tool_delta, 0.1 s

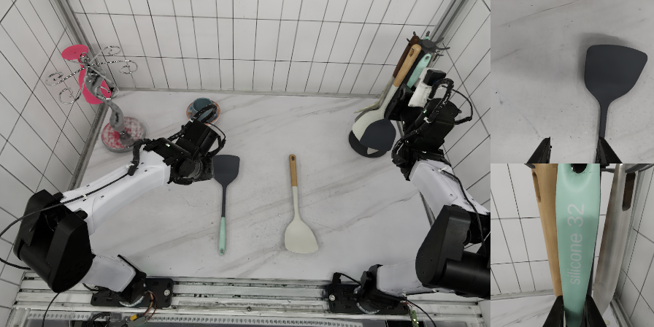R 436 540 580, 15 3 99, 99 1 -15, 13. L -115 717 430, 4 89 45, 99 -11 13, 35. Camera 850, 2 84 54, 100 -2 0

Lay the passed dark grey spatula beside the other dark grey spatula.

R504493484502501501487 L500500500500500500501
